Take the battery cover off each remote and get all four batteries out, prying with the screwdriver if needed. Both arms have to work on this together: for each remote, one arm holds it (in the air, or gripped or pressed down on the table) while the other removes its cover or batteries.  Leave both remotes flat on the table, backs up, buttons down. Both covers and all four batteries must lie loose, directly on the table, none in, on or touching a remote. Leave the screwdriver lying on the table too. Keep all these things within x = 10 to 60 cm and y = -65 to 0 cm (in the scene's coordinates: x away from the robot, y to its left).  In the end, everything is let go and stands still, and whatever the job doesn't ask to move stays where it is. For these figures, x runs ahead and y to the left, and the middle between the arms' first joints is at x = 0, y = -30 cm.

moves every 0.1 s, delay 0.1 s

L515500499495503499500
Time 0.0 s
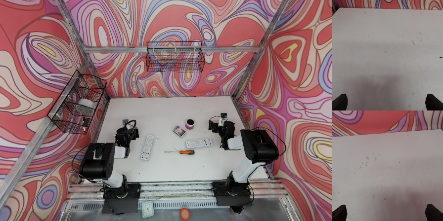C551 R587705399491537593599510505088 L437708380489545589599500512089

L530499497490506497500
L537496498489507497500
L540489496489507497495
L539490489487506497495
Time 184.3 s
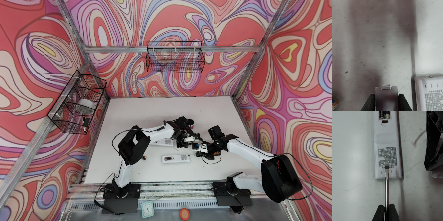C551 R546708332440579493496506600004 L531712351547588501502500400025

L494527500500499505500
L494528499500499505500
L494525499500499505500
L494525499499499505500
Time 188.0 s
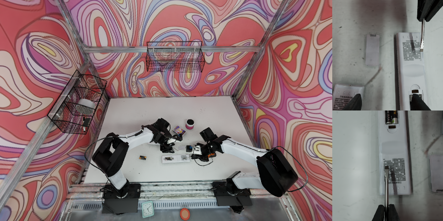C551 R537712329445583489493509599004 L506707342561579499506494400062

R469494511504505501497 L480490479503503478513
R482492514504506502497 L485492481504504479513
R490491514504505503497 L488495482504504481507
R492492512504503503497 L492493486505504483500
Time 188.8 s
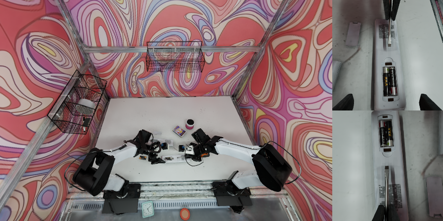C551 R529711331444583494497506600004 L495710332577564501504496400075

L501500497502502492500
R500501498 L501500497501502493500
R501501499 L501500498501502493500
L501501497500502494500
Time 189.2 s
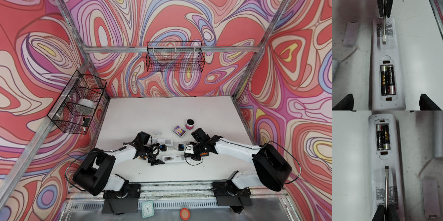C551 R528711332444583494497505600004 L495712331578562502504499400075

L501501496500501494500
L502498498500501495500
L502496499500501495500
L503495500499501495500
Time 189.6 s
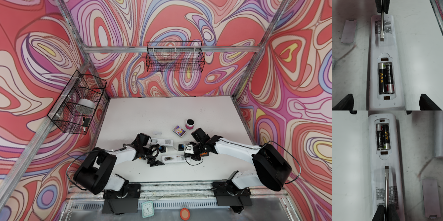C551 R529711332444583494497505600004 L494714330579561503504499400075

L502495499499501495500
L502495498498501495500
L502496498498501496500
L501498498498501498500
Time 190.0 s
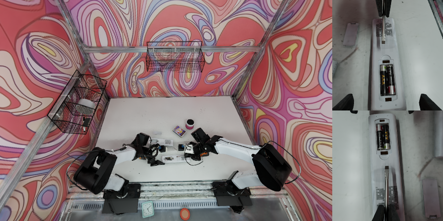C551 R529711332444583494497506600004 L495713330581559502503499400075

hold
hold
hold
hold
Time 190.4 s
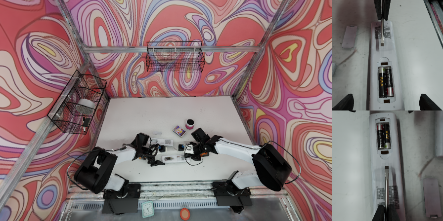C551 R529711331444583494497506600004 L495713330582558501503498400075

R494497500500497500497 L503510500500496500500
R490494500500495500497 L506518500500493500500
R490493501500495501497 L505518500500493501500
R487496499500495501497 L505513505502494501500
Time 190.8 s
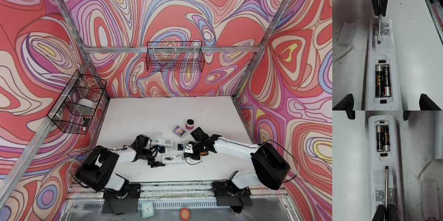C551 R527710333445583493495505600004 L495718327582558501505494400075

R486500497499496501497 L505506512505495500500
R485502496499496501497 L504507511505496501500
R490502497 L503509507504497502500
R494501499 L502509506504498502500
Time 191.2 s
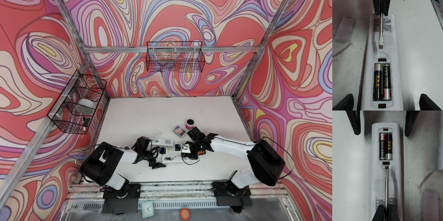C551 R524711331446584490491506599004 L496719329582557503507495400075

R496503499 L501508506504498502500
R498506498 L501508505503498502500
R499506497 L500506505503498502500
R501509495 L500504505503498502500
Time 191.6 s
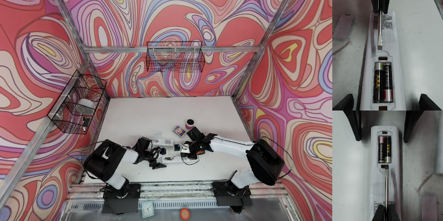C551 R523711332445583491491505599004 L497721329582557504507496400075

R501510494 L500503504503498502500
R501509495 L500503504503498502500
R500507495 L500503503502498502460
R499504496 L500503503502498503460
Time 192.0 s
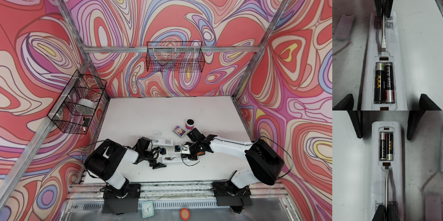C551 R524713331445583491491505599004 L497721329583556504508497400057

R499504496 L500503503502498502460
R500504496 L499503502501498502460
R500504496 L498503502501498502460
R500503496 L498503502500498502460
